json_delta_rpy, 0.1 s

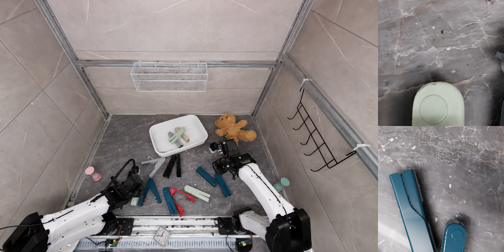R 250 -212 129, 36 23 -90, 48 -87 -3, 30. L 190 213 19, 57 -2 -82, -5 -100 -1, 31. Camera -114 -56 884, 65 -1 -76, -1 -100 1

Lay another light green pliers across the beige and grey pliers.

{"left": {"position": {"x": -0.2, "y": -0.5, "z": 2.3}, "rotation": {"roll": -0.2, "pitch": -0.2, "yaw": 0.0}, "grip": 0.17}}
